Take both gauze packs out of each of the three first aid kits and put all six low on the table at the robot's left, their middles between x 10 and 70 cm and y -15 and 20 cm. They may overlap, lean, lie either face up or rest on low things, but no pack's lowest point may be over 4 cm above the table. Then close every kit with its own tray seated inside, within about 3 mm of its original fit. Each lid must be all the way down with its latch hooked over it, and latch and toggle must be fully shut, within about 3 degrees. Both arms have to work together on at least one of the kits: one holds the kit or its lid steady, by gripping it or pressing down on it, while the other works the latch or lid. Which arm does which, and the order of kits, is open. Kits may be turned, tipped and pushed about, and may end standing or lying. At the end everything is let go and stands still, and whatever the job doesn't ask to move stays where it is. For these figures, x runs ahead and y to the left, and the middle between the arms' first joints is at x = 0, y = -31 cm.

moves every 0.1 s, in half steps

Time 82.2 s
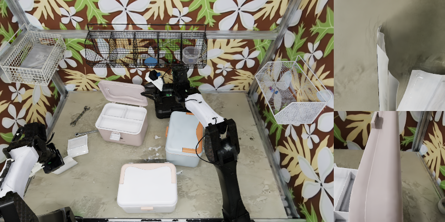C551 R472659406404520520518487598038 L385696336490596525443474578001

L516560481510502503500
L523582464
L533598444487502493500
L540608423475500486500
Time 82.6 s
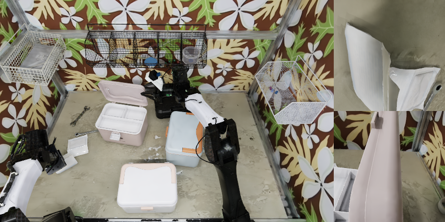C551 R472659406404520520518487598038 L383697340481588542447454571001

L545606411463500481540
L550606404458502476540
L548588408458502476525
L523518468489502489500
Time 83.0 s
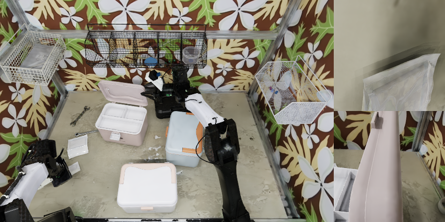C551 R472659406404520520518487598038 L388712329488596524444474578041

L515502487498502494500
L513500491
L513500491
L513500491
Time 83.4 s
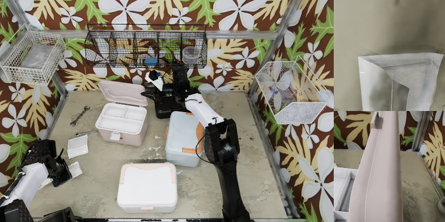C551 R472659406404520520518487598038 L388711329489596525444473578042

L513502491
L509504493
L507506493
L502502496
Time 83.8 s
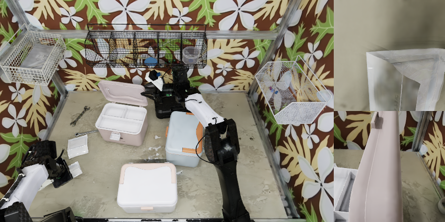C551 R472659406404520520518487598038 L389712328491597525444475579042

hold
hold
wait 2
R500502496510498497500 L501486492496500500500
R499504492521496494500 L505474482492500497500
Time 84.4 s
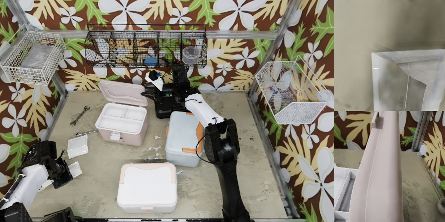C551 R472659406404520520517485597038 L390712326492597523444476579042

R496506480535492487500 L508440497498504500500
R494504469547490484500 L511408517506508502500
R492498455558488481500 L540406555523528508500
R487484441566484479500 L570420580533546513500
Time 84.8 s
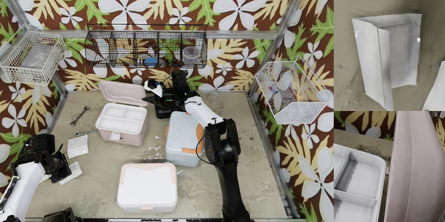C551 R472665403405525520511467594038 L394700331493595530452470583042

R481478432574482478506 L610448597545562516500
R480486430578478476506 L629456615555568518500
R481500432580476474506 L641456620565564517460
R481510438582476473500 L645460616567558515460
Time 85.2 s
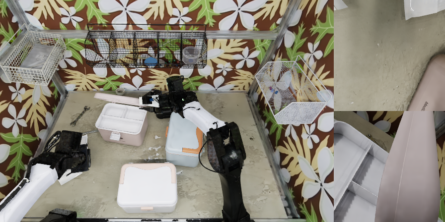C551 R469667392406530518495438578045 L418695344504586551489450586010

R484518445580474474500 L631468597561546515481
R486520449580474476500 L615470586555536513500
R487516457578474480500 L577478560541522509500
R489510461575476486500 L549484542528514506500
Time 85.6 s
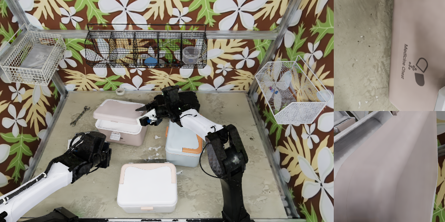C551 R466677384409537516476419553046 L437695352514576564510435575000

R490502469565478491500 L520486530520506506500
R490496473557480495500 L508488523514502505500
R496482478542484497500 L502490520512500505500
R502478478530488500500 L501494518510500505500
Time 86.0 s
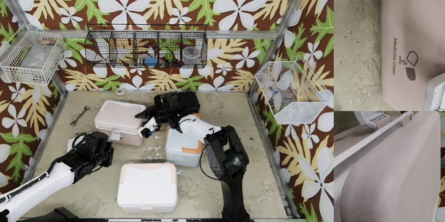C551 R466681381409538516468410531046 L439694353515573566511432573000

R516474477516492501500 L499494516508500505500
R526470478508494501500 L499494516508500505500
R538464479502498502500 L499494512506500502500
R544460477496500502500 L499494510
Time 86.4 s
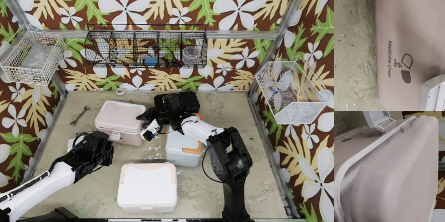C551 R469680379409538516467410528046 L439693355514572568512431571000

R543458483480510504500 L500496506
R535460487463518507500
R523468490431534508500
R515478493407550510500
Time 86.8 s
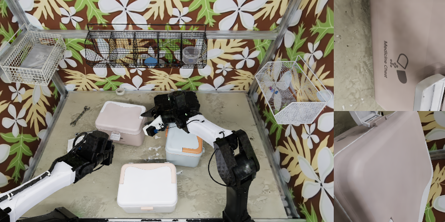C551 R474676379410539519473416547046 L439693355514571569512430570000

R504476502391564511500
R495464510387576513500
R481458514386582517500
R469466512386586519500
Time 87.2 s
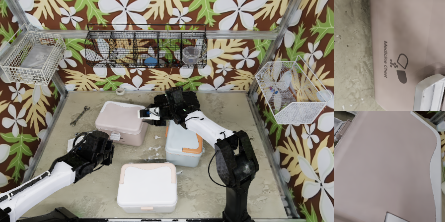C551 R473672381416546527501450587046 L439693355514571569512430570000

R461480513386588523460
R461494517386592523460
R462510519385594527475
R466518519385596529500
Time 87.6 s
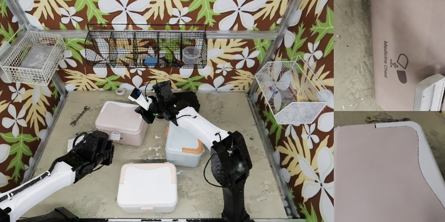C551 R465668383422552536542500591000 L439693355514571569512430570000

R470514520391598533500
R472502522397600536500
R472498522402604540500
R470498524406606543500
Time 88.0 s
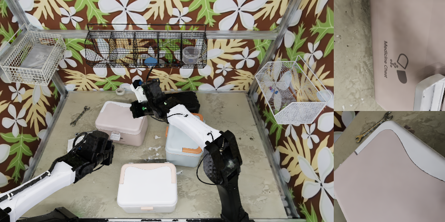C551 R459666385431558543572546552000 L439693355514571569512430570000

R466500521412606547500
R464502521416606549500
R466504519422602552500
R468502519430598552500
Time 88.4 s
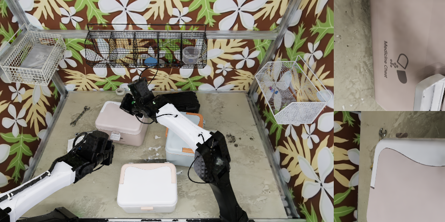C551 R451664387439561551568573493000 L439693355514571569512430570000

R474500518442584545500
R479500516455570538500
R485500511472546526500
R491504507483528513500
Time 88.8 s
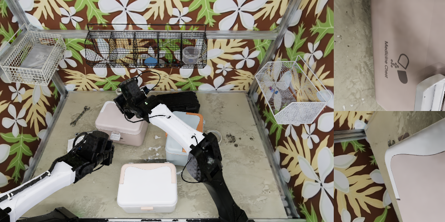C551 R446663389443561555546579460000 L439693355514571569512430570000

R498506506492516505500
R500506506496510502500
R500510502498506498500
R500510502
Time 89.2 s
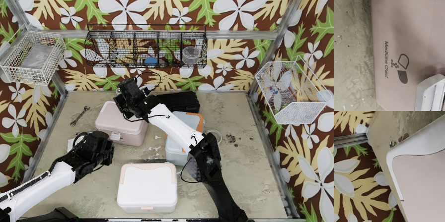C551 R446662389444561556543579456000 L439693355514571569512430570000

R500510502
R498508502
R498506502
hold
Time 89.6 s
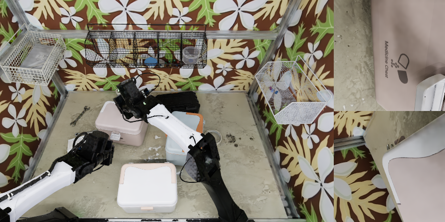C551 R446664389446562557543578455000 L439693355514571569512430570000

hold
R500496500
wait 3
R496502504504498504500 L505488512514500497500
R491506507505498506500 L508478523527500494500
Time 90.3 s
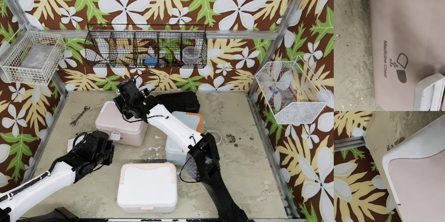C551 R446664390446562557543579456000 L439693356514570570512429569000

R491532509507498507500 L510474529543500489500
R495552508505498506500 L506470529557500487500
R500562504505500506500 L506462527567500485500
R504546502507500507500 L506450527576500482500
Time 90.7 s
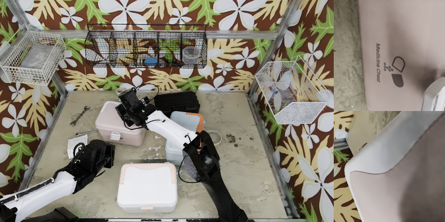C551 R445679390447564556545577454000 L439696357518556581508417555000

R504518502509500509500 L506452527572500484500
R510514497505500506500 L504462522565500487500
R515520493500500500500 L504476524547500492500
R519526490 L504480526534502497500
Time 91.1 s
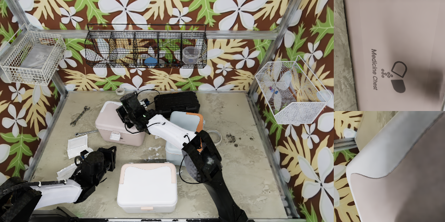C551 R445680390444558559541581458000 L439700358520540590506408539000

R519526490492500495500 L505474533524500498500
R521526490493500493500 L503478532516500499500
R521526488491500493500 L502480528512500501500
R521526488491500493500 L502476528510500501500
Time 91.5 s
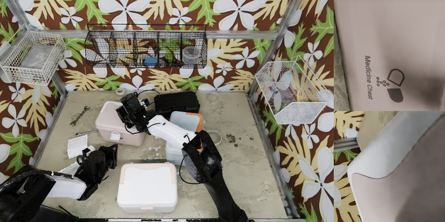C551 R444680390444558559540582459000 L440701361520537591506407536000

R521526488491500493500 L503470518508500501500
R521526488491500493500 L501468510506500502500
R517524485491500491500 L498468502
R513524487491498491500 L496464500
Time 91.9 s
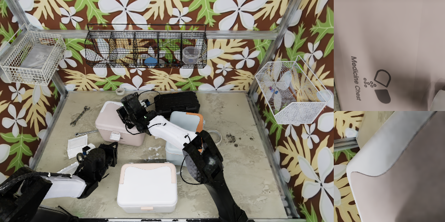C551 R445680390444558559540582459000 L440698362520536591506407535000

R511524489491498493500 L496464500
R509524491493498493500 L498464500
R507522493495500494500 L500462502506500502500
R506522495495500494500 L500462506506500502500
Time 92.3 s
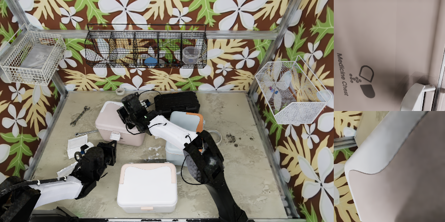C551 R446680389444558558541581458000 L440694362520535591506406535000

R504520494494500496500 L499464508508500501500
R504520496494500496500 L501462510510500501500
R504520496494500496500 L501464508510500499500
R504520496496500496500 L501466508510500499500
